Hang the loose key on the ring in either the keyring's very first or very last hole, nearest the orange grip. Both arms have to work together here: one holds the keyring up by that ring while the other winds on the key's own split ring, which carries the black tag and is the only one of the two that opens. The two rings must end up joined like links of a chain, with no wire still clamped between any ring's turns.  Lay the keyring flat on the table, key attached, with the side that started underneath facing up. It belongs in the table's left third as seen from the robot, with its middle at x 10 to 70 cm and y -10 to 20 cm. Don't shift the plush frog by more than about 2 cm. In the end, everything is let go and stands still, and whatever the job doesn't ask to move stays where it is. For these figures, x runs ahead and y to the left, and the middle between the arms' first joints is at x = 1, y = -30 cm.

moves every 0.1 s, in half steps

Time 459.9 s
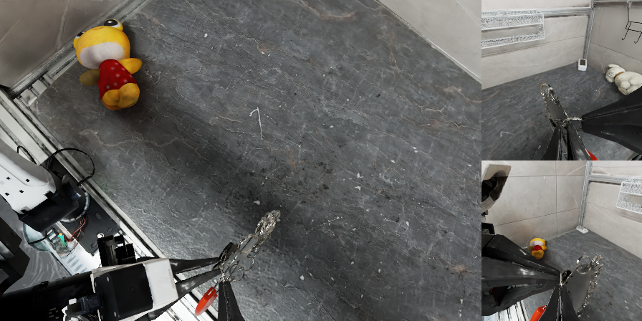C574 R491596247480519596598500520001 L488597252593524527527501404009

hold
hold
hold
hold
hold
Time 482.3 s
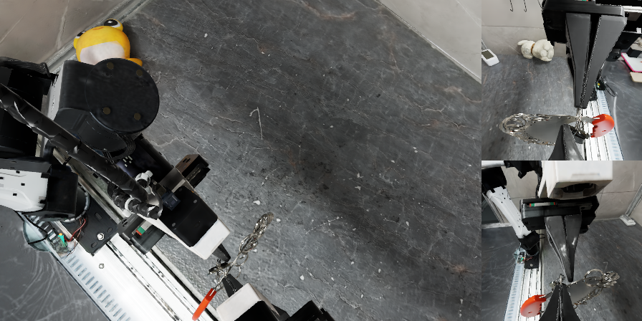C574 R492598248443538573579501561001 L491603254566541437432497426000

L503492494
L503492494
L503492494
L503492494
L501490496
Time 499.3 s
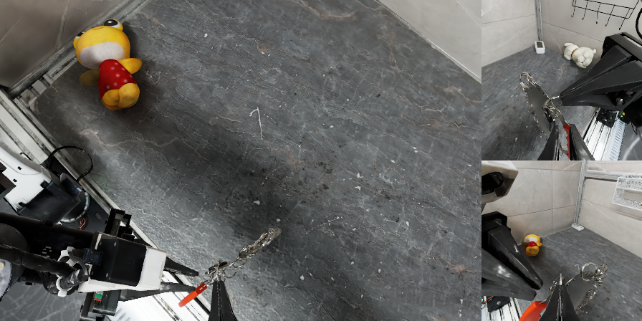C574 R489603247487519597599495514001 L482605248592534483486490402013

R513468504509530508500 L524442541476430482500
R513464504510530510500 L523452542476432482500
R511462503511530511500 L521456538477434483500
R511464503509524511500 L516456538482446485500
R511466503509518511500 L509454540486460483500
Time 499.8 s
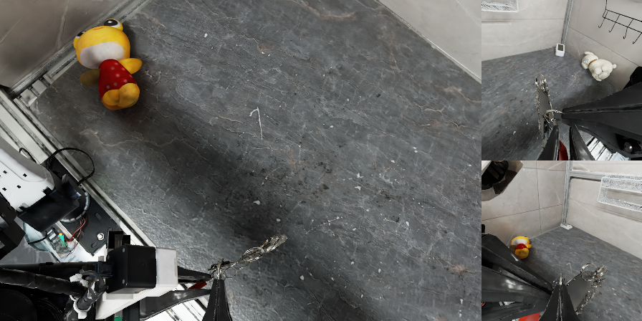C574 R490603248500518598600495501001 L486604248594534505512481403013

R511466503509512511500 L504456541491470483500
R507470501507508510500 L503460534496476484500
R503472500507506510500 L503460531497478486500
R503472500509506508500 L503462528497480486500
R501476501507504507500 L503466525499484487500
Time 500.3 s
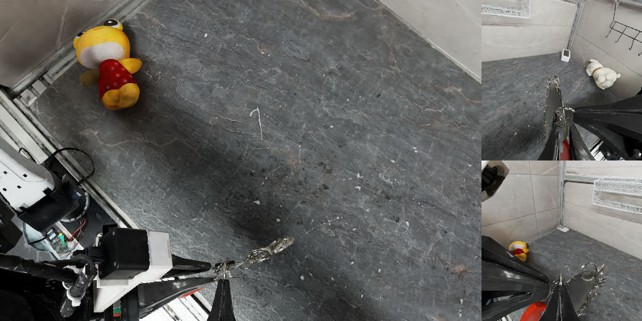C574 R491600247503516599600497497001 L486601250595530511518478404013

R500484503504502504500 L502476518500488492500
R499492501 L503484511500492494500
L501488507499494496500
L503496503
hold
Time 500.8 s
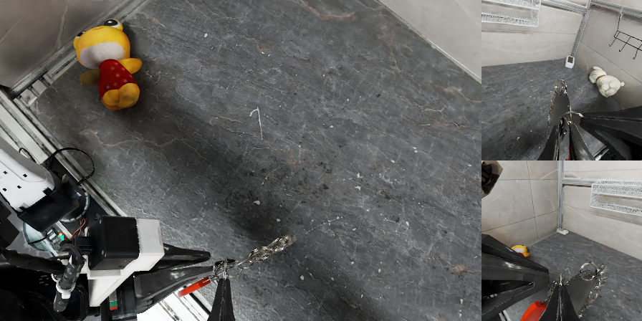C574 R491599248504514599600499496001 L486598253595527515522477405013

L503502497
L501504496
L500504497
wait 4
L500502497
L501504496
L503504491
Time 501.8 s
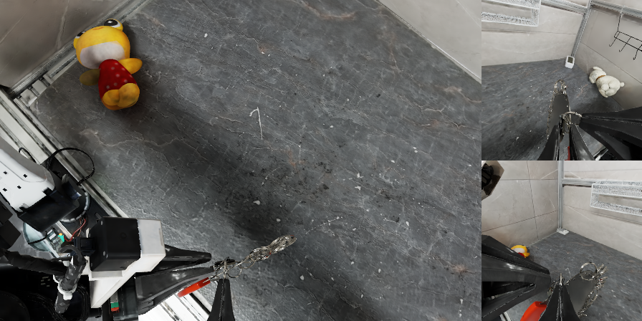C574 R491599248504514599600499496001 L486599252595527516522476405013

L503504491
L504504493
L506502494
L507500496
L508502497
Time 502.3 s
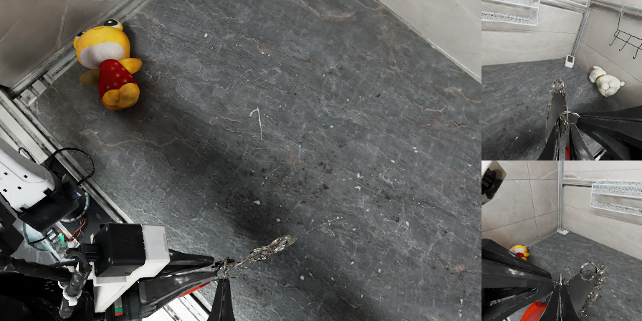C574 R491599248504514599600499496001 L487599251595527516522477405013

L510502499
L510504499
L508506497
L507506496
L504508496
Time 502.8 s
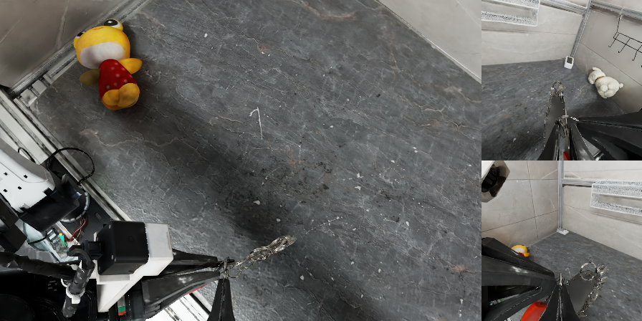C574 R491599248504514599600499496001 L488599251595527515522475406013

L504508496
L503508497
L503508497
L501508499
L501508499
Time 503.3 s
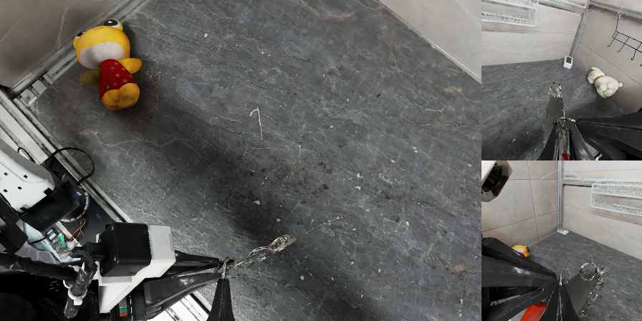C574 R491599248504514599600499496001 L488599251595527515521476405013

L500508500
L500508500
L500504500
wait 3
L500500503
L500500506
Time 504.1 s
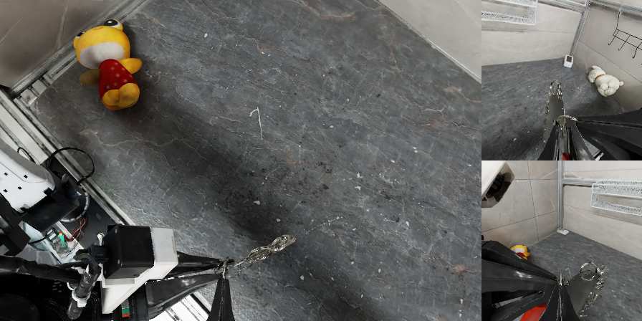C574 R491599248504514599600499496001 L488600251595527515521477405013

L499500507
L499500507
L497498509501502499500
L496498510503504500500
L494496511506504500500
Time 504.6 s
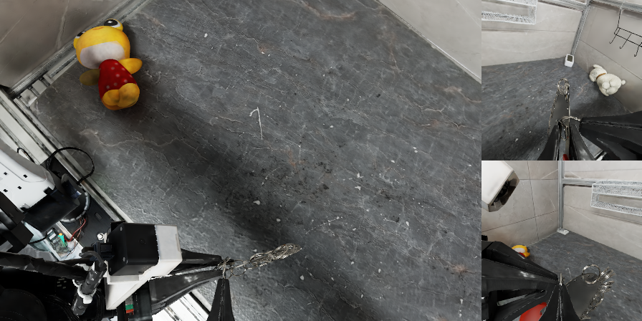C574 R491599248504514599600499496001 L489600252595528514521478405013

L492494511507506499500
L493494510508508500500
L493494510508510500500
L496494510508514500500
L496494510510514499500
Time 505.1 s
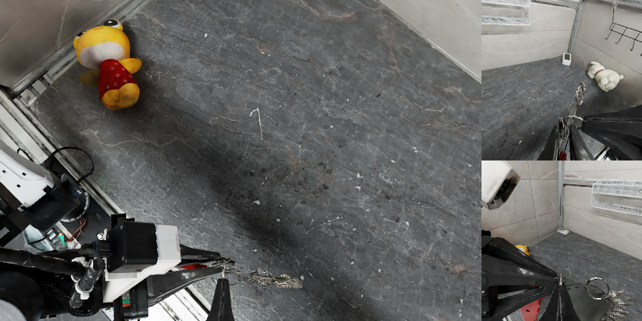C574 R491599248504514599600499496001 L488600253596528509514483403013

L496494510510516499500
L494494511510516499500
L496494513510516499500
L496494513511514497500
L496494510510508499500
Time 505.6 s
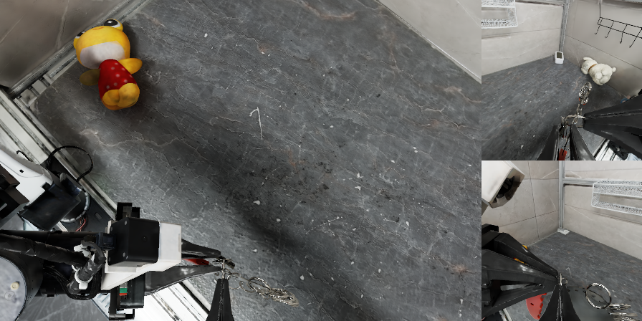C574 R491599248503514599600499497001 L488601253596528500503488401013

L496494510507504499500
L496494507
L496494504
L496494504
L496494504
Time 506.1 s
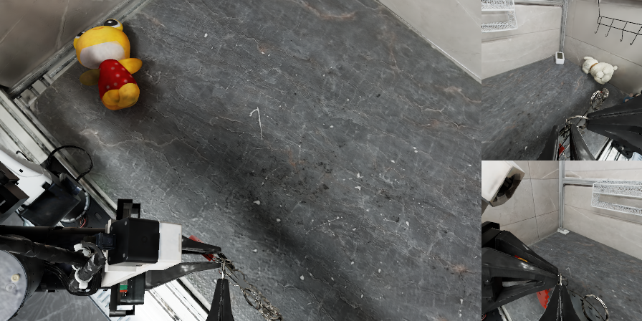C574 R491599248503514599600499497001 L488600254596528500503491400013

L496496504
L496496501
hold
hold
hold
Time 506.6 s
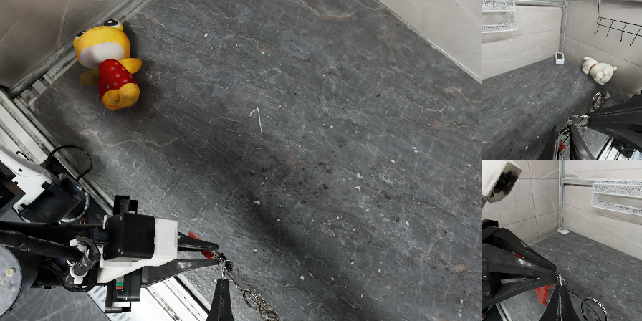C574 R491599248504514599600499497001 L488600255596528500502490400013

hold
hold
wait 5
R500500500500496500500 L494498500508504500500
R500500500500494500500 L487496499518508498500
R500500500500488500500 L483494506518516496500
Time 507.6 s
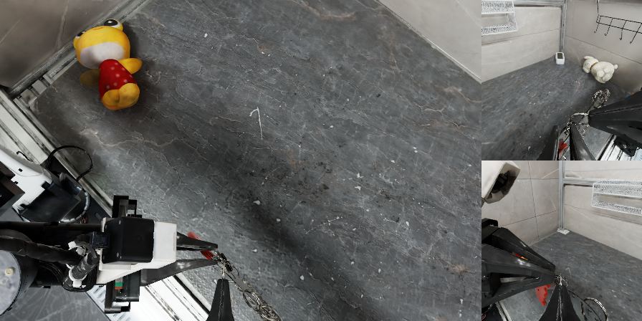C574 R491599248503514599600499497001 L487600255596527499501494400013

R500500500500482500500 L479492513516522493500
R500498500500476500500 L479496518510528490500
R494498500500472500500 L483498517506532489500
R489500500500468500500 L489502509503538489500
R486502500500466500500 L494500500501542487500
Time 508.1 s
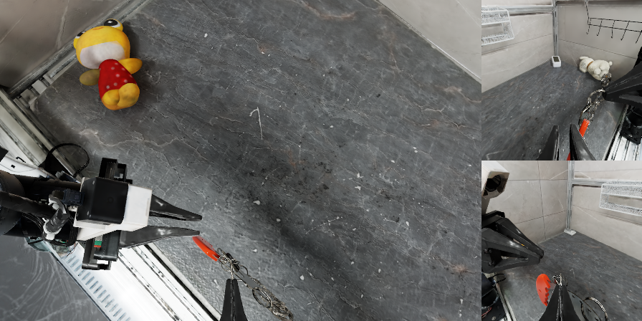C574 R493598248494514599600500506001 L483600262597524491491499400013

R484504499499466499500 L497502489499542484500
R483500497500466500500 L497504477497540483500
R482500496500468500500 L496508467496534479500
R482500496500468500500 L496504467494526472500
R482500496500476500500 L497490469496508476500
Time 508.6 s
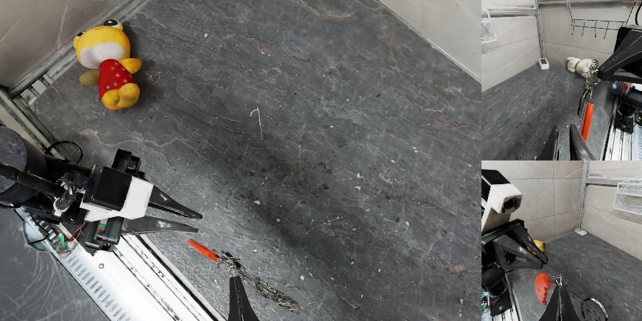C574 R494599248480515597598500520001 L482607263595518475475499403013

R482500496500482500500 L500476472497492483500
R483498494500486500500 L501462473499482487500
R487498496500490500500 L507468493497468492500
R491496497501492501500 L511468508497458494500
R494494497501494501500 L510462513494456494500
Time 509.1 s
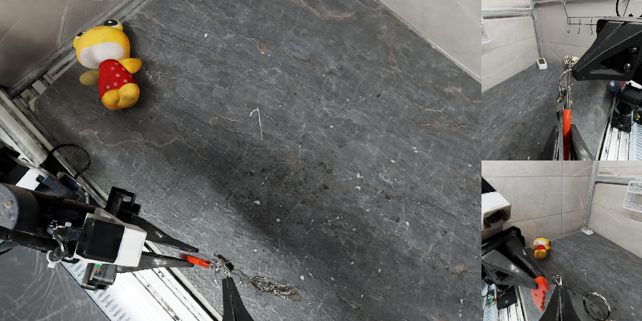C574 R492600248474516595596500526001 L481608254596519479478503402013

R496494499 L510458513491456492500
R500494500 L511462514490458493500
R501496501 L510466513490460493500
R503496500 L509466508489464494500
R503496500 L507468504489466494500
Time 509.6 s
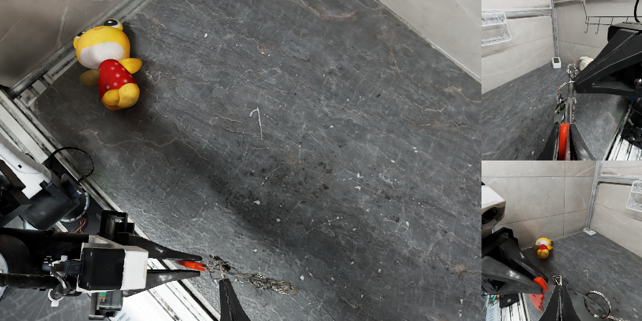C574 R491600248473516595596500528001 L483606252598520495494504400013

R503496500 L506470503490468496500
R501496501 L504476507491474497500
R501496501 L501478516493488499500
L502480521496500501500
L500476520494504500500
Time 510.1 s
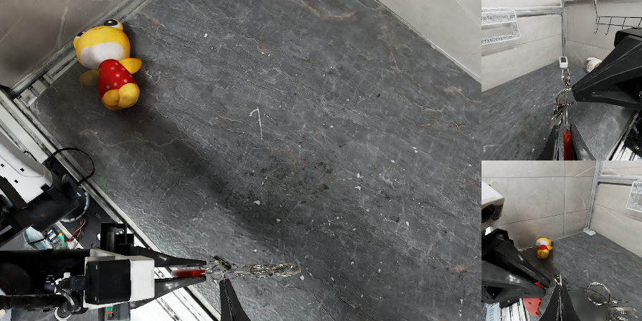C574 R491599248473516595596500528001 L484605251598521504504503400013

L501474516494510500500
L501476507497518503500
L501480504499516501500
L499480501499510501500
L499480501
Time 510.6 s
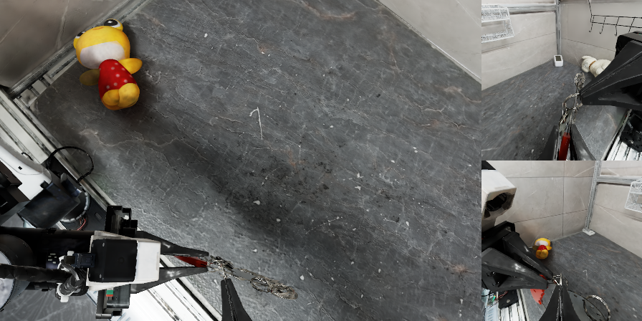C574 R492599248473516595596500527001 L485604253597523498497501400013

L499482501
L499484501
L499484501
L500484503
L500488503
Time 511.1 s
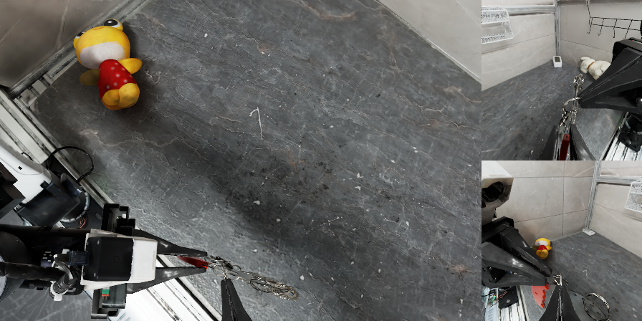C574 R492599248473516595596500527001 L485602253597523497496500400013

hold
hold
hold
hold
hold
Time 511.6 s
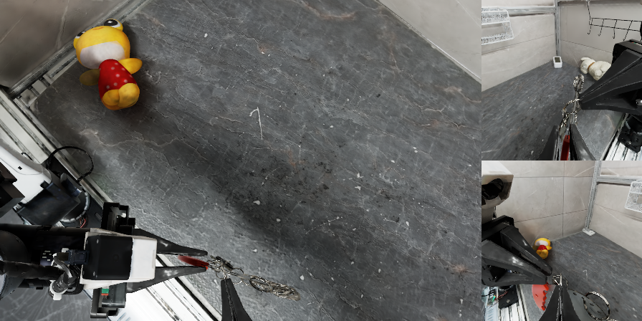C574 R492599248473516595596500527001 L485601253597523497496500400013

hold
hold
hold
hold
hold
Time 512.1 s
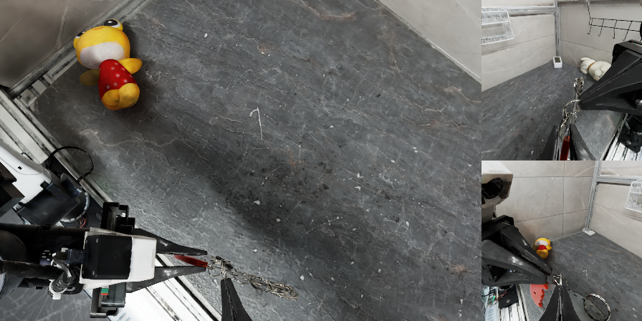C574 R492599248473516595596500527001 L485601253597523497496500400013

hold
hold
hold
hold
hold
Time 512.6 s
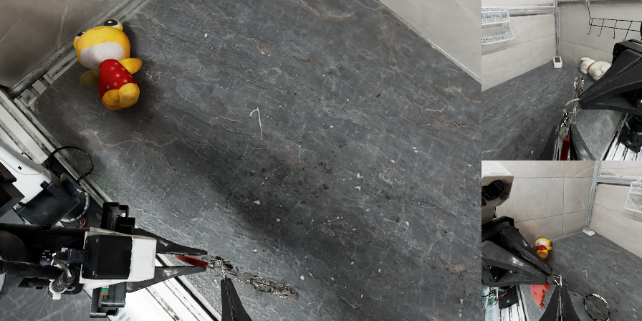C574 R492599248473515595596500527001 L485601253597523497496500400013

hold
hold
hold
hold
hold
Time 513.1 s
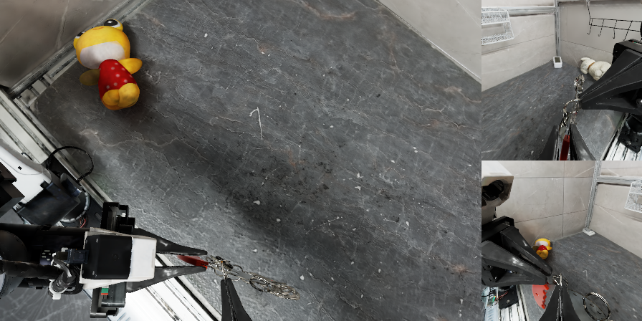C574 R492599248473515595596500527001 L485601253597523497496500400013

hold
hold
hold
hold
hold
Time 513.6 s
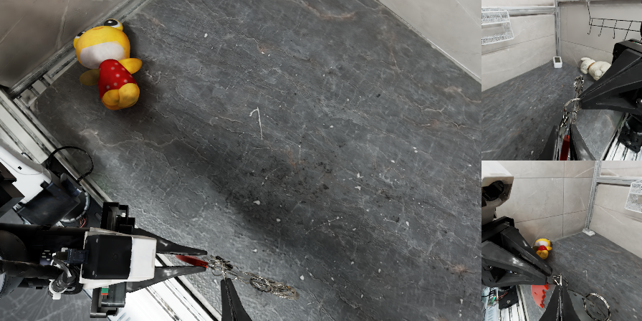C574 R492599248473515595596500527001 L485601253597523497496500400013

hold
hold
hold
hold
hold
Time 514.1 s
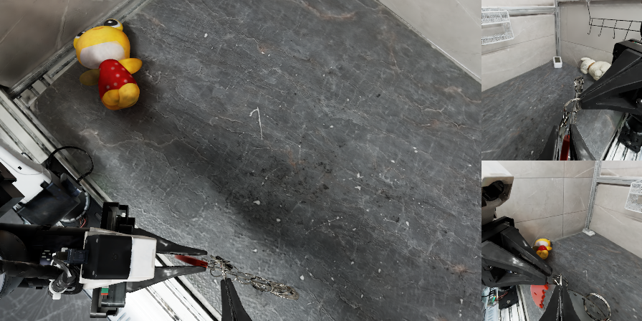C574 R492599248473515595596500527001 L485601253597523497496500400013

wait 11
L497502497500496500509
L494502494500490500508
L497504492500482500505
L499506490500478500500
L504512493501474501500
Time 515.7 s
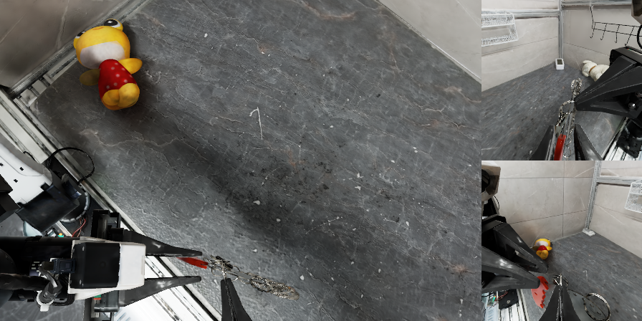C574 R492599248473515595596500527001 L484600251598521501502499400022

L504514496501474501500
L504508499501476501500
L503508497501478501500
L500506497501480499500
L500506494501480499500
